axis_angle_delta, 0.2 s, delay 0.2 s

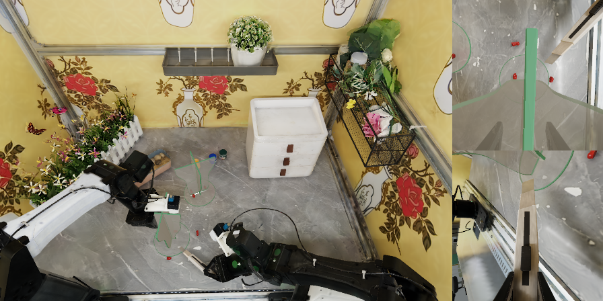R 85 -36 91, 3 75 -66, 39 -62 -68, 25. L 219 129 154, -4 -31 -95, -100 7 2, 43. Camera -138 -71 894, 64 -2 -76, -2 -100 1

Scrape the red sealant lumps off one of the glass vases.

right gripper: 0.0
left position: -0.1 0.6 2.9; rotation: -0.34 -0.93 0.13 5.7; gripper: 4.4
